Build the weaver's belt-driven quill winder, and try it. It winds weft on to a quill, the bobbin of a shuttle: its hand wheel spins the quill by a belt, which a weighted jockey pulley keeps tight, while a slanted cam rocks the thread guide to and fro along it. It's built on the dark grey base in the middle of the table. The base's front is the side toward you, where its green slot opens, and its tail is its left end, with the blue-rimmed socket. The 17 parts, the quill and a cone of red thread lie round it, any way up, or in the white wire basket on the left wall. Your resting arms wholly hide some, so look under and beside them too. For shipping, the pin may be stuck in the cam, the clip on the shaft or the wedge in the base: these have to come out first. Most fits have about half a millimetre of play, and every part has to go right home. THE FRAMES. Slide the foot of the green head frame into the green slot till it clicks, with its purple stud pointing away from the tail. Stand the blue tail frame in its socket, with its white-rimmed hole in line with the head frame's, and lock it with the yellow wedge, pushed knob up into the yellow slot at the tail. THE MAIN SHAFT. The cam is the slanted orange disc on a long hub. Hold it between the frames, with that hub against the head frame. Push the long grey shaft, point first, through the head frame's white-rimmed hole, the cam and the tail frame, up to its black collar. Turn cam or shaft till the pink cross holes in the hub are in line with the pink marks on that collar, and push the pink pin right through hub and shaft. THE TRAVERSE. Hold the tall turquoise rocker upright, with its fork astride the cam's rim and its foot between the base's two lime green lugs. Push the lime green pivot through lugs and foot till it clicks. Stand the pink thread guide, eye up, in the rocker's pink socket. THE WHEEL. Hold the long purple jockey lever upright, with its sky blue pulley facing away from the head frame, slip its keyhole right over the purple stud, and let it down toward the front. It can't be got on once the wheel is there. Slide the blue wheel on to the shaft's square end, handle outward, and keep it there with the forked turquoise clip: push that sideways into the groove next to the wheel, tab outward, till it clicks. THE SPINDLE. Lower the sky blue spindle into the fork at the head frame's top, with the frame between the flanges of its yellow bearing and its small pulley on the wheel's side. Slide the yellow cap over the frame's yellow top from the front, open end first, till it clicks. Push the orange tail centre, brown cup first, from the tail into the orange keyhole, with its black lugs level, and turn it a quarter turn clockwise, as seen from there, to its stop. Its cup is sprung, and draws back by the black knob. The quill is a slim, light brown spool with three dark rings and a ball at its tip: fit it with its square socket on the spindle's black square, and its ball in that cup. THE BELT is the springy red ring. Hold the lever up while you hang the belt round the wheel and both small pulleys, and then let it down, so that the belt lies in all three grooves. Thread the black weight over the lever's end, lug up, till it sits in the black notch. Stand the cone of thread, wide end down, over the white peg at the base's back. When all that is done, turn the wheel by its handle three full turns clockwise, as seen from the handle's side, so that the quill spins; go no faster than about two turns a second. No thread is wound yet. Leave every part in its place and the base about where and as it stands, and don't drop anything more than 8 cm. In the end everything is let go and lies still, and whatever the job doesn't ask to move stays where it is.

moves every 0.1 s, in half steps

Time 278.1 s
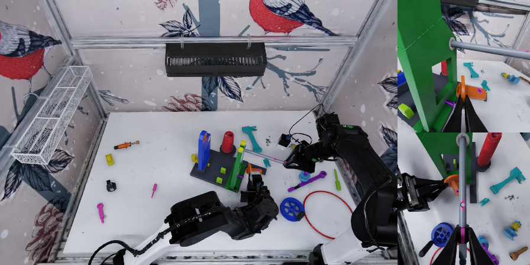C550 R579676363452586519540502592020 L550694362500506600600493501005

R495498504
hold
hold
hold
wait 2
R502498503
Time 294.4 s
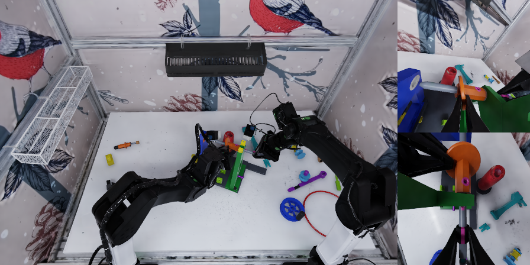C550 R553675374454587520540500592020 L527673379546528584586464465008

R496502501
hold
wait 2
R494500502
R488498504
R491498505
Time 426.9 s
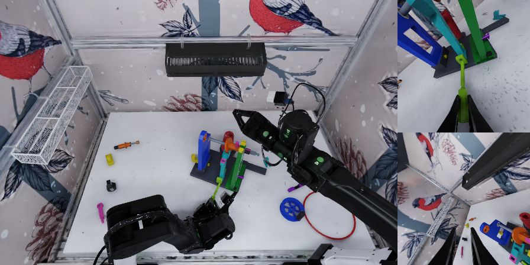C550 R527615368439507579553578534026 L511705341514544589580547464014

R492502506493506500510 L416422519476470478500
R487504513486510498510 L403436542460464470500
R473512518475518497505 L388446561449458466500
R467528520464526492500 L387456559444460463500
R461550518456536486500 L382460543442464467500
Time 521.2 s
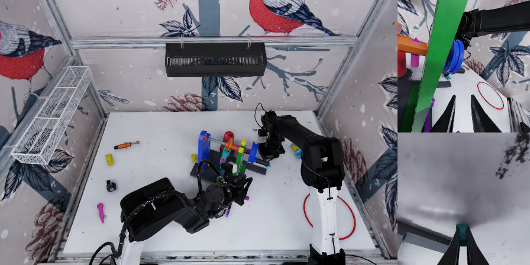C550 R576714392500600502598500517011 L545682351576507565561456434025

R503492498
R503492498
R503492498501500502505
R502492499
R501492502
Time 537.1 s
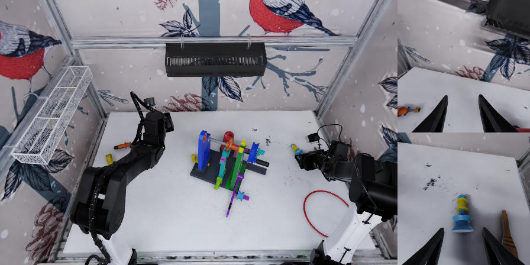C550 R616708396481563575597502523065 L458663412491529595597481514051

L356596457462486516500
L360596449463486514500
L364596435460486510500
L368596427459486506500
L376598414460486503500
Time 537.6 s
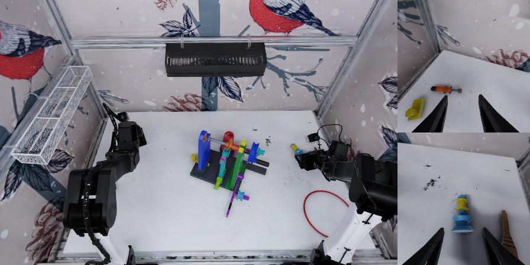C550 R616708396481563575597502523065 L427683403475549583594493532051

L381598405459486499500
L398594400460486498500
L412586401464488495500
L438572419470492493500
L456564436475496494500
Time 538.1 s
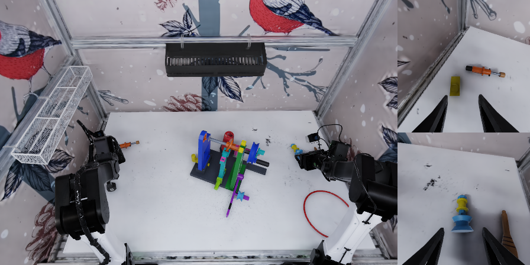C550 R616708396481563575597502523065 L405699388467566568589498546051

L476554465481500495500
L487558483485504497500
L497548490488504497500
L500524493493504498500
hold
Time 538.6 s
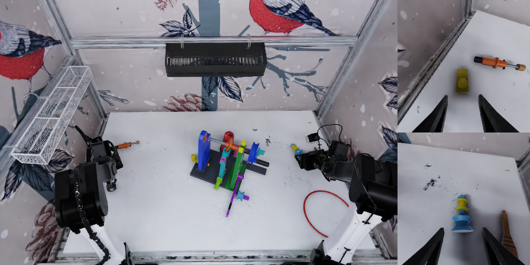C550 R616708396481563575597502523065 L403707385468571563589499546051

L498494497
L498496497
L498494497
L498496497
L500496497
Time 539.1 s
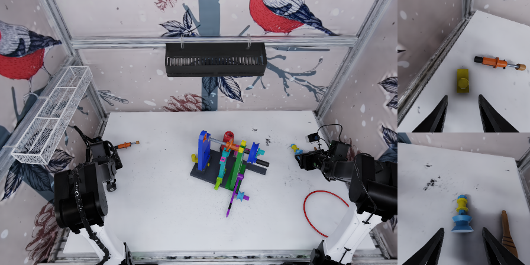C550 R616708396481563575597502523065 L402707385469571563589499545051

L500496497
L502496499
L500496497
L500496497
L500496497
R496508508 L500496497
R494516515
R491520522498498501500
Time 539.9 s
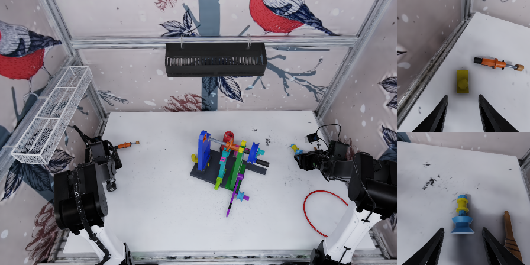C550 R615710397480564574597502524065 L402706385469571563589499545051

R493516523 L500502497
R495508524 L502504496
R496504518 L502504496
R498506517 L502504496
R498508517 L500504497
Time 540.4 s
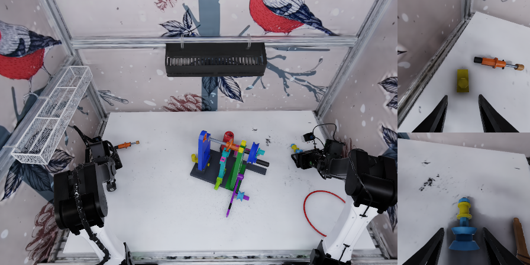C550 R614713400479564574597503525065 L403706385469571563589499545051

R499508518
R501506514
R503500510
R503498508
R504498505500504497469
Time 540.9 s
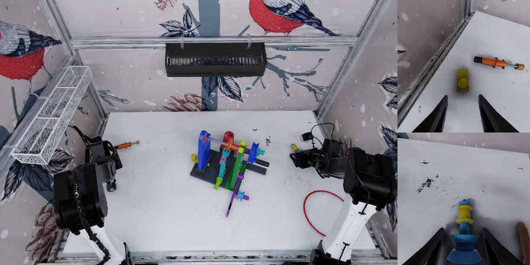C550 R613714402478564574597503526058 L403706385469571563589499545051

R504498505500504497469
R504498505500504497484
R505500504
R504500502
hold
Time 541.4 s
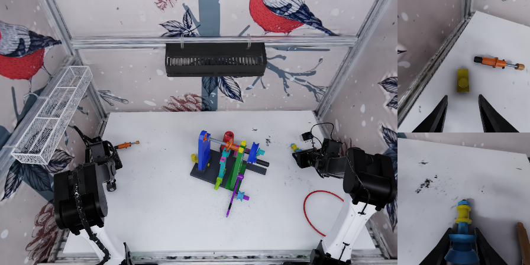C550 R614714402480564574597502524039 L403706385469571563589499545051

R503500500500502500506
hold
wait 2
R500484500
R499470498
R499448498
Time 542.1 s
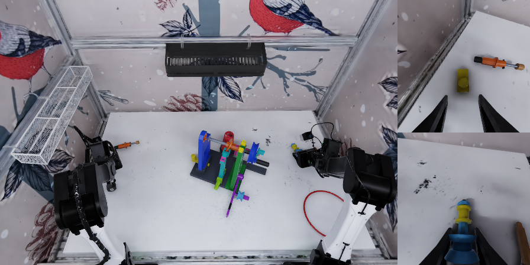C550 R614714402480565574597503523039 L403706385469571563589499545051

R499426498
R499416498
R498414501
R498440497
R497466492
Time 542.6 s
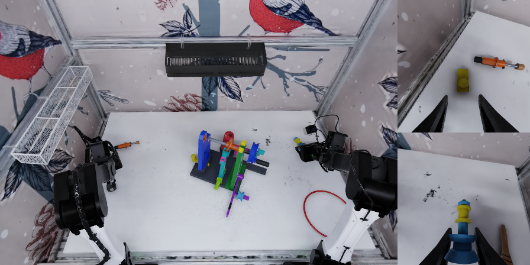C550 R614704403481564575597502523039 L403706385469571563589499545051

R495480491
R497480492
R496476495
R498476497
R499476498
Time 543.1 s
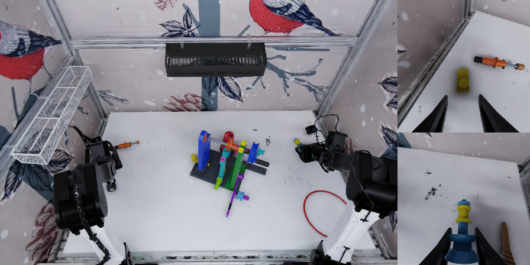C550 R614704402480565573597503523039 L403706385469571563589499545051

R497480500
R498488501
hold
hold
hold
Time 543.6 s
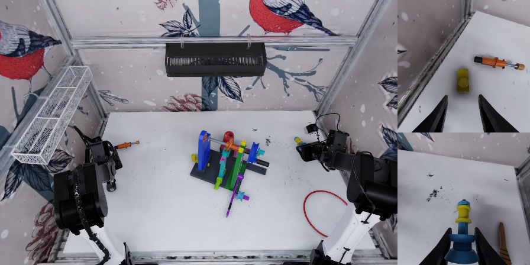C550 R614702402481564574597502523039 L403706385469571563589499545051

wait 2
L498506507
L495514514
L492518519
L488524524
L489514526
L489500526
L492490526507500502500
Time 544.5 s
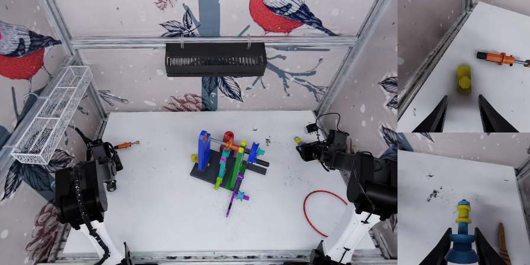C550 R614701402481564574597502523039 L402711385469573561589500545051

L493488523507500502500
L493490523505502504500
L495494519
L495496516
L497498510
